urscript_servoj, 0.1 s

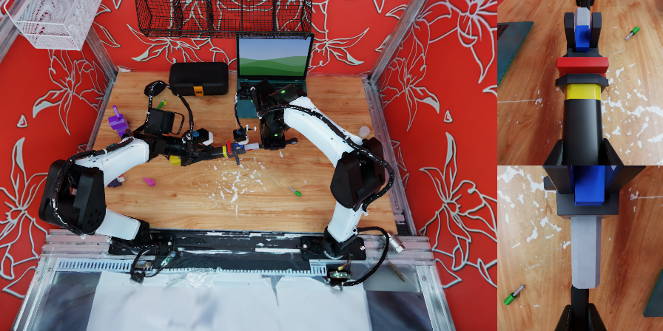R joints 36 104 93 -71 0 -62, 296 -92 145, 11 8 -99, 99 12 12, 13. L joints -14 84 45 -18 49 57, 280 99 116, 17 -82 -55, -99 -12 -12, 33. Camera -154 -33 869, 46 0 -89, 2 -100 1
servoj([0.6251, 1.8100, 1.6318, -1.2434, 0.0006, -1.0758]) # right
rq_move(221) # right
servoj([-0.2441, 1.4629, 0.7898, -0.3059, 0.8515, 0.9872]) # left
rq_move(168) # left

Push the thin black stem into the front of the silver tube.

servoj([0.6128, 1.7999, 1.6269, -1.2489, 0.0111, -1.0802]) # right
rq_move(240) # right
servoj([-0.2434, 1.4700, 0.7967, -0.3218, 0.8657, 0.9988]) # left
rq_move(200) # left
